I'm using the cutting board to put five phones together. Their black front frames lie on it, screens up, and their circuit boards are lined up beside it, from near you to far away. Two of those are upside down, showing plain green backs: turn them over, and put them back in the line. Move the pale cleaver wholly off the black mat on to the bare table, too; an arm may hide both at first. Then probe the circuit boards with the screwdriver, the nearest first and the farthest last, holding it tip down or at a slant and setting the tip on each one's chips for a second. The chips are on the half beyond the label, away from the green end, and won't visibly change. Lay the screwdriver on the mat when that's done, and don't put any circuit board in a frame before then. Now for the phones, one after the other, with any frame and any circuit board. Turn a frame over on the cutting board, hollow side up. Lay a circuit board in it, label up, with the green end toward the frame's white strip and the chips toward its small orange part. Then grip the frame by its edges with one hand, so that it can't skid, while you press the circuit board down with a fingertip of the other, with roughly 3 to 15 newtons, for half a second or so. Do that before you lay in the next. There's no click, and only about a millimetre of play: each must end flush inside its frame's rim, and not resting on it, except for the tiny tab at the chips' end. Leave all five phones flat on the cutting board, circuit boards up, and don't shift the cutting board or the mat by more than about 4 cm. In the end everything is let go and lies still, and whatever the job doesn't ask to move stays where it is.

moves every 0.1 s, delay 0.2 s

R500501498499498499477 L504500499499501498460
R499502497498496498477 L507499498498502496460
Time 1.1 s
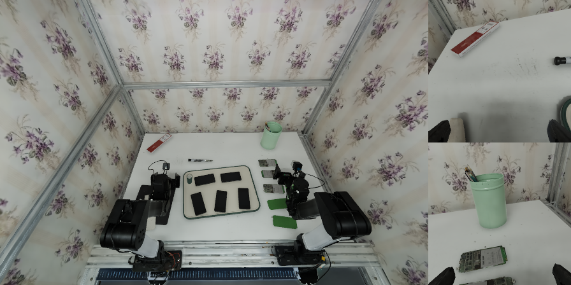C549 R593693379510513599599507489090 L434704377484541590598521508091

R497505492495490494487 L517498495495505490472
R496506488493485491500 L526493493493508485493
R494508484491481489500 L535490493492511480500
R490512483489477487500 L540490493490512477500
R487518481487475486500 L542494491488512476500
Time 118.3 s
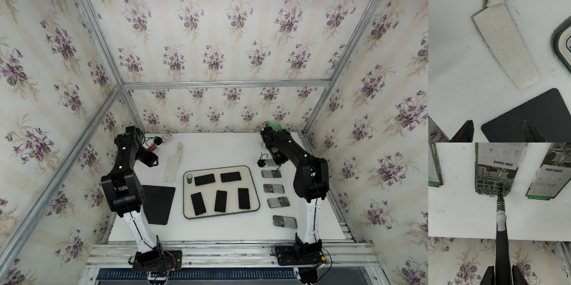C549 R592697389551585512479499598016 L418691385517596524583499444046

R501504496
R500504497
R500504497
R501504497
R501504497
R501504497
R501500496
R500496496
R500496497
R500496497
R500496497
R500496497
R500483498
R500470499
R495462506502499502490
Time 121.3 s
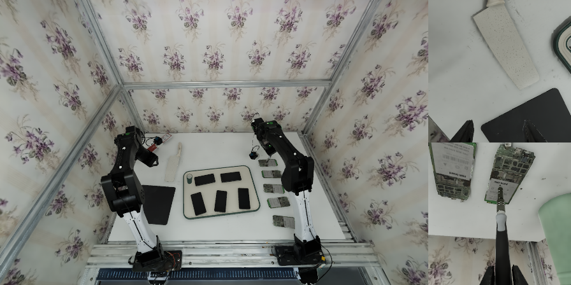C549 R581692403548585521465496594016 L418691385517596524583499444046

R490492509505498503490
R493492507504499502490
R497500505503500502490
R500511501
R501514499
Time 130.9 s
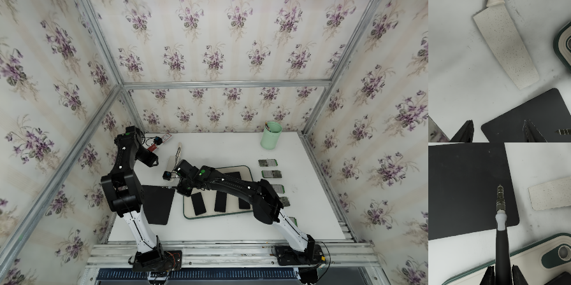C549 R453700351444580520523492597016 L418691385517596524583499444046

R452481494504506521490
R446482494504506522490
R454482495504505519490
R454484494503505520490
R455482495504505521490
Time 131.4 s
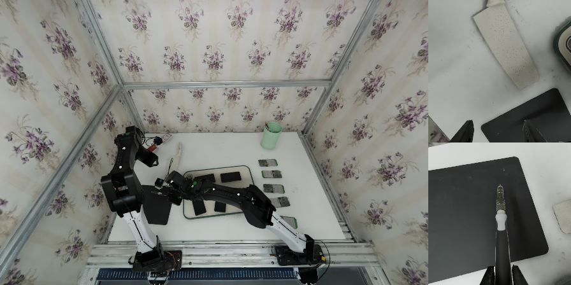C549 R440708345436574521527496596016 L418691385517596524583499444046

R454480499504506522490
R461480500505505520490
R468479501504504518490
R475470504505503516490
R479466506505502515490
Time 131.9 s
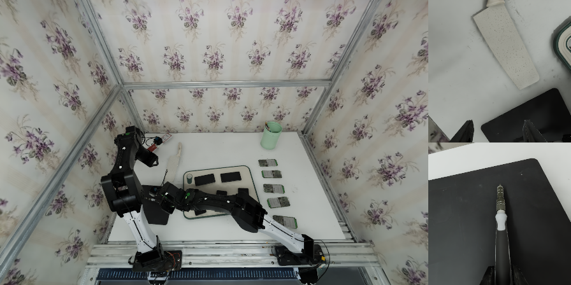C549 R430718341431568523532499595016 L418691385517596524583499444046

R482466506505502513490
R484469505504502512490
R485480505504501511490
R485489504504501510490
R487492503503501509490
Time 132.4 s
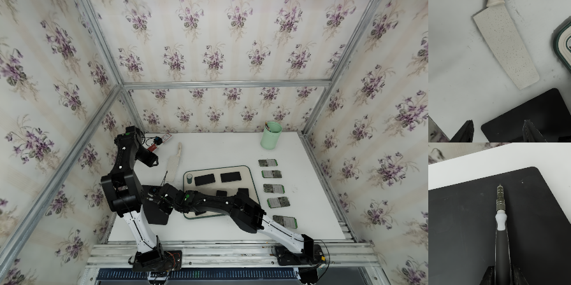C549 R428716341428565525533500595016 L418691385517596524583499444046

R490501502502501507490
R492504501502501506490
R492502501502501506490
R492500501503501506490
R491497501503500506490
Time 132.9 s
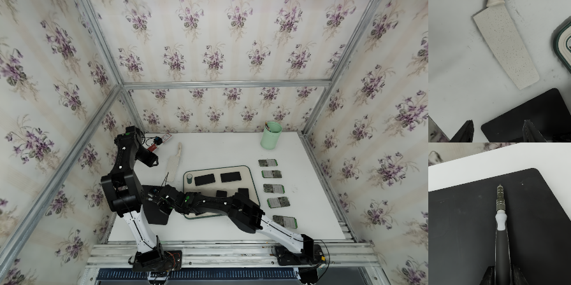C549 R427721342427563526533500594016 L418691385517596524583499444046

R491494501503500506490
R492496501502500506490
R493499500502500505490
R493501500502500504490
R494500500502500504490
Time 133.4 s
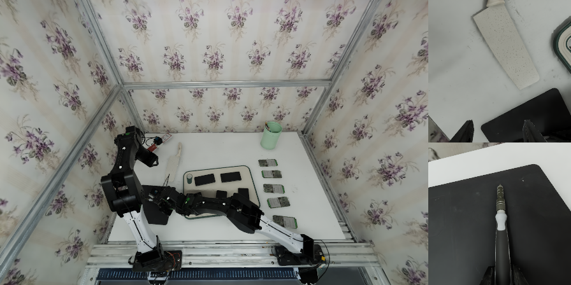C549 R426722342425561527534500594016 L418691385517596524583499444046

R495500499501500503490
R496500499
R496500499
R496500499
R496501499
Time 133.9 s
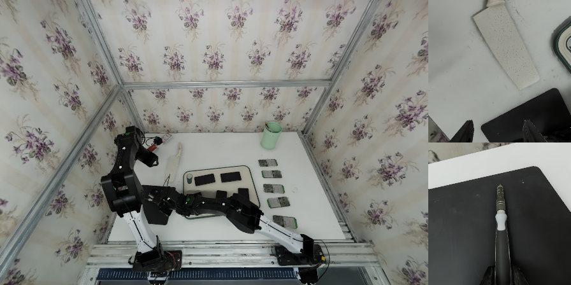C549 R426722343424560527534500594016 L418691385517596524583499444046

R497501499
R497501499
R499501498
R499500498500500500520
R500501498500500500520
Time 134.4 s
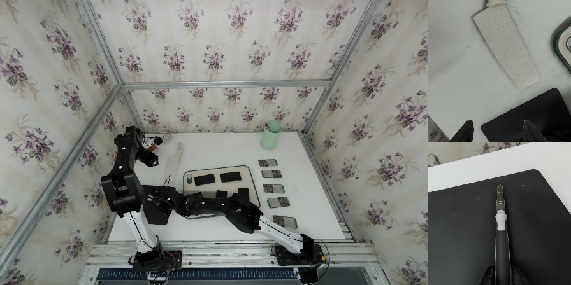C549 R425722343423558528534500594016 L418691385517596524583499444046

R500501498500500500517
hold
hold
hold
hold
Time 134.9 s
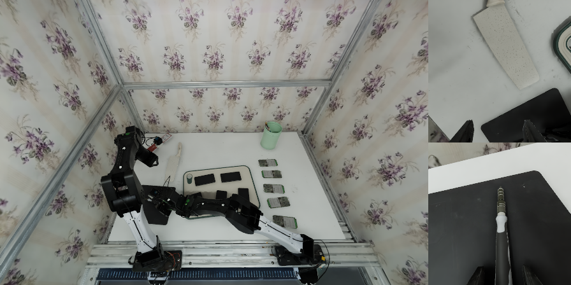C549 R424722343423557528534500594034 L418691385517596524583499444046

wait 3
R501493500
R501486500
R501471500
R501456500
R501446500
R501433501
R500419502502500503500
R497422503503500506540
R510427504503500508540
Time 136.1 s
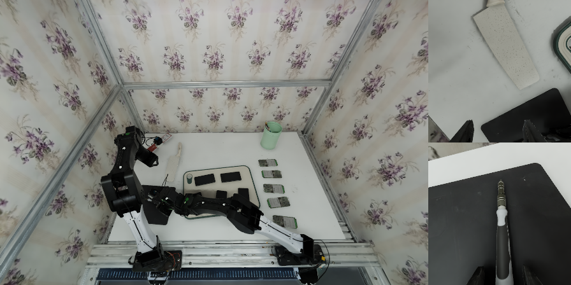C549 R426721342427563527534500594034 L418691385517596524583499444046

R523438505503500508526
R536448506503501507505 L503501499500499500533
R536446509504501509500 L506502498500499500533
R536444515505502512500 L509503497499498500518
R521444518506501513500 L507501497
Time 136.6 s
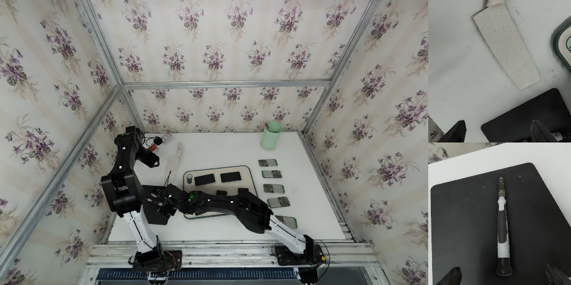C549 R438713338430567525534500594078 L419692385517596524583499445078

R521444518506501513500 L517500495500497501500
R523446515506500513500 L526502491499496502500
R535451511506500510500 L533504488498495502500
R523450513506500510500 L525501493500495502500
R522448514506500511500 L525503493500493503500
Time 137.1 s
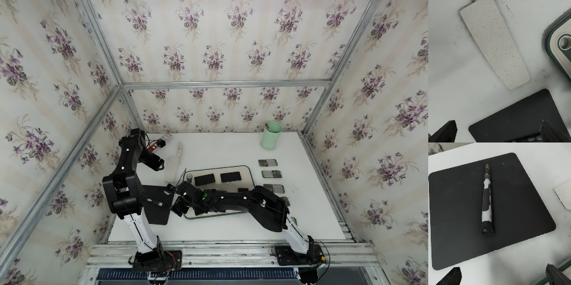C549 R453709340430566527536501593078 L426694381517596520584496446078

R525451513506500512500 L527505491499492503500
R537456511506500510500 L534507488498491503500
R526457512506500509500 L527504492499493502500
R524454513507500510500 L527505492499492502500
R526455512507500510500 L527506491499491503500
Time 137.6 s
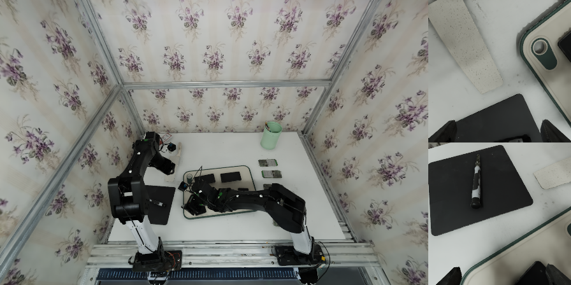C549 R467705341429565528538501592078 L440696375514597517587496450078

R537459510506500509500 L533508487498490503500
R527460511506500509500 L528505490499492503500
R526459511506499509500 L528505491499491503500
R528461510506499509500 L528506490499490503500
R538464509506499508500 L533508487498489503500
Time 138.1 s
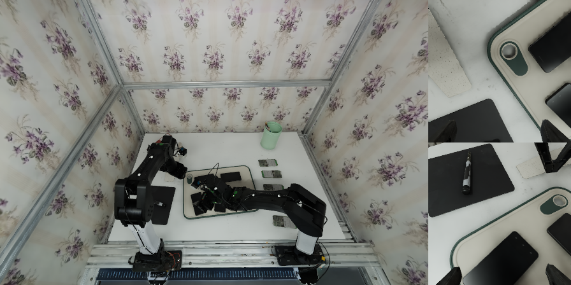C549 R479701342428563530540502592078 L452699371511598514590496456078

R528465509506499507500 L526506489498492502500
R527464509506499508500 L526506490499491502500
R529466507506499507500 L527507489499490503500
R541470507505499506500 L533510486498489503500
R530471507506499505500 L527507489498492503500
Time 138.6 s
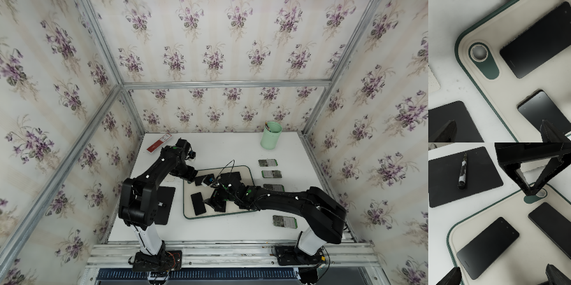C549 R492697343427561531540502591078 L464701366509599512592496462078

R530472505505498505500 L526509489498491503500
R533475503505498504500 L526512489497490503500
R543478502504499503500 L533515486495490504500
R532477504504499503500 L527515489495492503500
R531477502504498503500 L527514490496491503500
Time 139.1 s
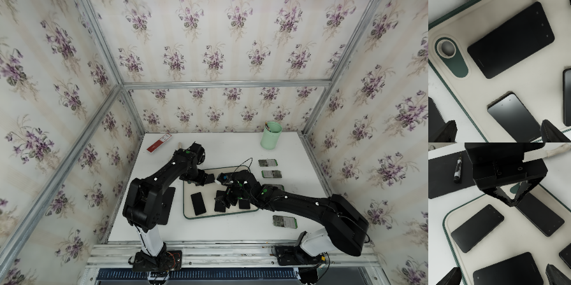C549 R508693345426559534543502590078 L478703360507599510595497469078

R534480501504497503500 L529511490496490503500
R544481501504498503500 L535511489496490503500
R533481500504498503500 L529510490497493504500
R530481497504496502500 L526512489496492504500
R533483497503496502500 L526512488496491505500
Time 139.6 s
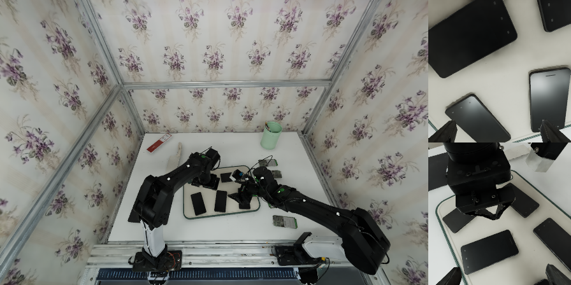C549 R523689347426557537546502589078 L493707355506600506597496475078

R542483498503497502500 L531513488496490505500
R534484497504497502500 L525512489496492504500
R528485493503495502500 L517510490496493504500
R524487492503495501500 L509508494497493504500
R525487493503496501500 L507507496497494504500
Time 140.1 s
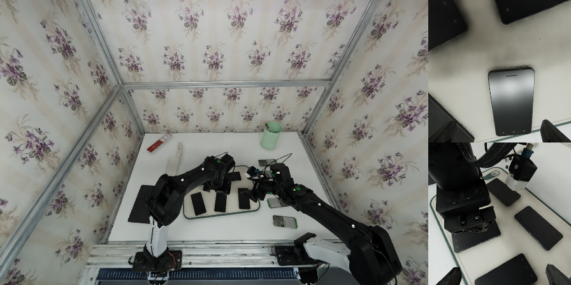C549 R536687348426556537546502589078 L504710350504600503598497481078

R522485495504496502500 L506508496497496504500
R518485494504496502500 L506508494497497504500
R514484495504496502500 L505508494498498504500
R511483496505496502500 L502507496498498504500
R509481497505496502500 L501506497498499504500
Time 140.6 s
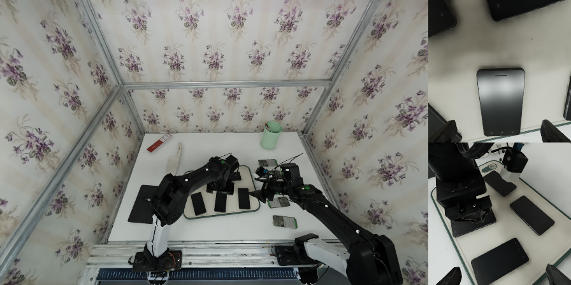C549 R545687347427558536547504588078 L507710349503600502599497486079

R509480499506497503500 L500506498498499504500
R508478500507497503500 L499507498498499504500
R508478500507497503500 L498507498498499503500
R505477500507497502500 L498507498498499503500
R503477500507497502500 L499506498499500503500
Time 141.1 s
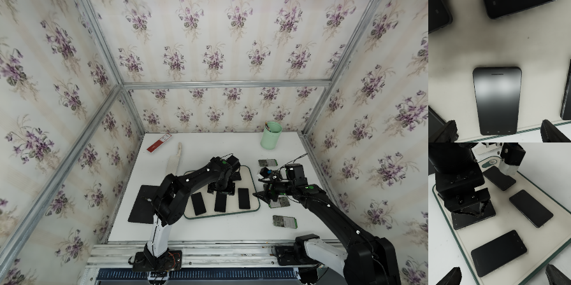C549 R548688346426558535546505589078 L507710349503600501599497487079

R501478500507497502500 L499503498
R501479501507498503500
R501479501507498503500
R501479502507499503500 L499499502
R500481502506499502500 L499499502
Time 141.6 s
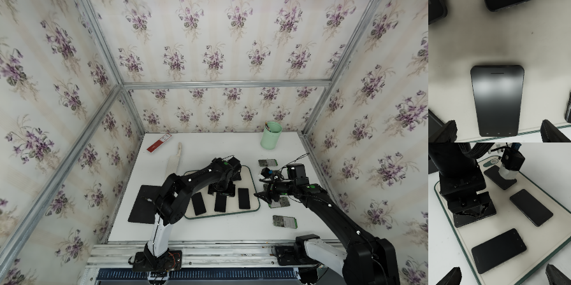C549 R549687346426557534545505589078 L507712348500600500599499487079

R499488501504499501500
R500496500
hold
hold
hold
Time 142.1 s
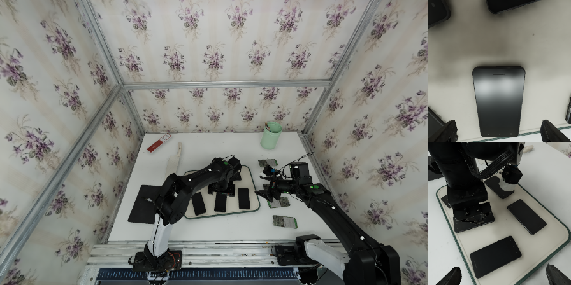C549 R549682347424554536543500590078 L507712348500600500599500487078

hold
L500508500
L501515500
L501520499
L500519498
L500520498
L500517499
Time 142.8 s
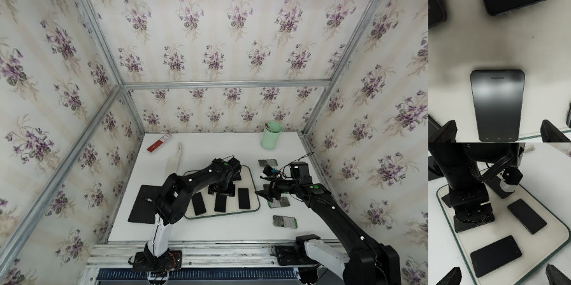C549 R549682347424554536543500590078 L507714348500600500599500487079

L500517499
L500518498
L500517498
L499517498
L499516498
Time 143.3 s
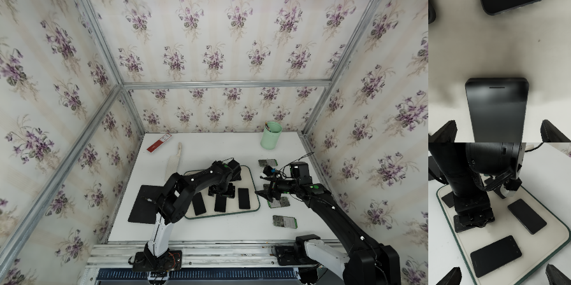C549 R549682347424554536543500590078 L508718349501600501599499487079

L499513498
L499511498
L499509497
L498509497
L498509496
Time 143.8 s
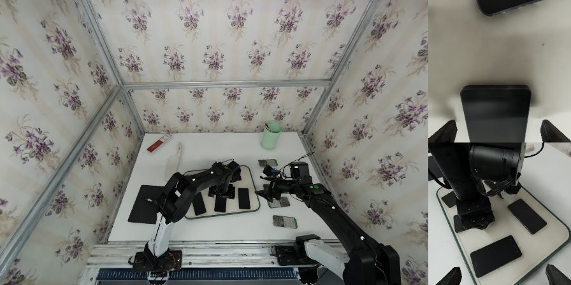C549 R549682347424554536543500590078 L508720349501600501599499487079

L498508496
L498507497498500501495
L500504498499500500495
L501502499500500500492
L500501499500500500492
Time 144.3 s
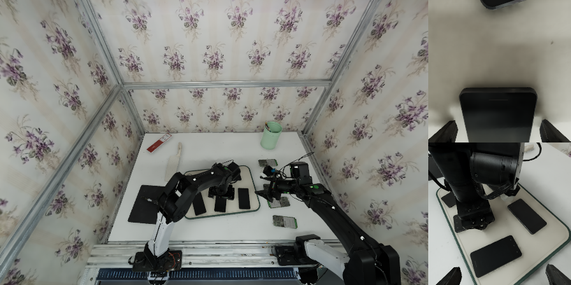C549 R549682347424554536543500590078 L507722348500600500599500487074

L500501499500500500492
L500501499499500500492
L500501499499500500492
L500501499499500500492
L500501499499500500492
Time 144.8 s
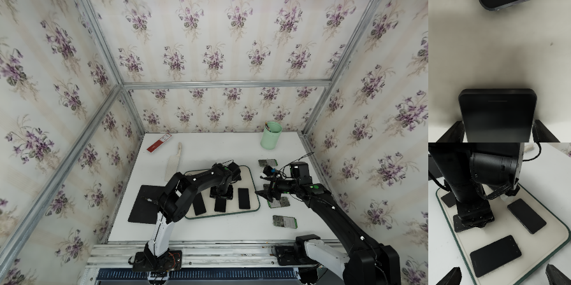C549 R549682347424554536543500590078 L508722349500600501599500487060

L500501499499500500492
L500501499499500500495
L500501499499500500495
L500501499499500500506
hold
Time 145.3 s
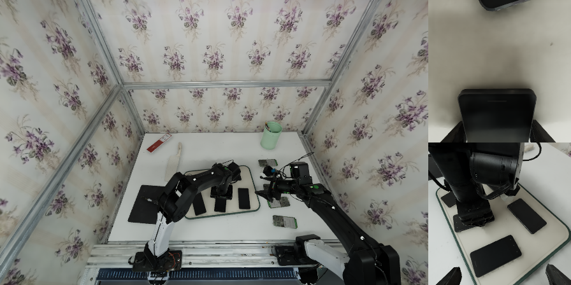C549 R549682347424554536543500590078 L508722349500600501599500487057

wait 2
R496500500500498502500 L499490499
R493501499500496504500 L499480499
R484502497501492509500 L499466499
R476503496502488514500 L501452501501501499500
R477501496502489514500 L502454502502501498500
R471498496503486517500 L501460501506504495500
R466494496505484520500 L500465499508506492500
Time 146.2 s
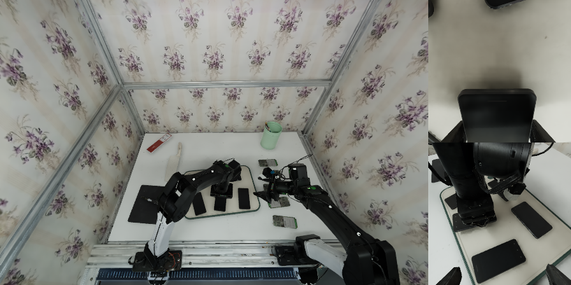C549 R546686346419548532538503592078 L508716349498600498599501487057

R461495494505481523500 L502465499513510486500
R461494493506480524500 L506466501517514482500
R461489494508480525500 L509467504520516479500
R461486495510480526500 L514466509522517477500
R465484495510481524500 L517466512523518476500
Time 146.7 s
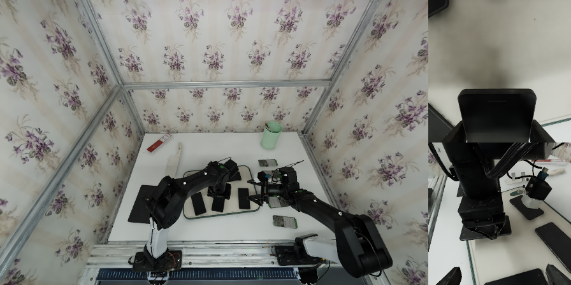C549 R534690344405528517520509598078 L505711344507600505597494478057

R469481494511482523500 L518465513524518475500
R478478494511486518500 L518465513524518475500
R485478493510490514500 L517463514525518475500
R492478495509494509500 L518461515525518474500
R495485496506496506500 L518459515526518474500
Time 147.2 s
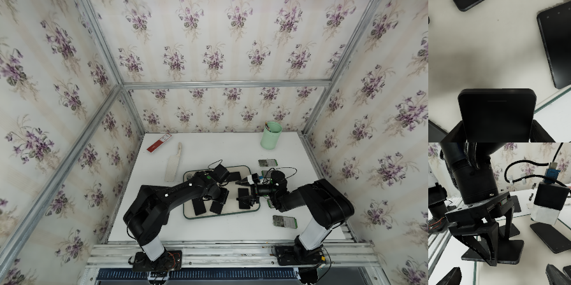C549 R524690344400506501502507600078 L506707342531594518588479458057

R496492497503497503500 L519458514526518474500
R496497498 L519456513526518474500
R496501498 L519455512527519473500
R497502499 L518454511527519473500
R498501501 L518452510528519473500
